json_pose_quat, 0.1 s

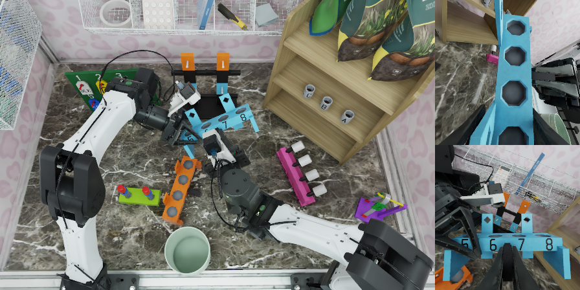R 343 -9 223, 96 25 -12, 27 -91 30, 13. L 367 44 179, -23 -89 -39, -77 -8 63, 60. Camera 21 -1 896, 40 -1 -91, 0 -100 1
{"right": {"position": [0.343, -0.009, 0.223], "rotation": [0.020, 0.717, 0.208, 0.664], "gripper": 0.013}, "left": {"position": [0.367, 0.044, 0.179], "rotation": [0.531, 0.718, -0.425, 0.150], "gripper": 0.060}}

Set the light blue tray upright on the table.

{"right": {"position": [0.344, -0.008, 0.225], "rotation": [0.015, 0.717, 0.207, 0.665], "gripper": 0.000}, "left": {"position": [0.366, 0.044, 0.192], "rotation": [0.521, 0.717, -0.432, 0.165]}}
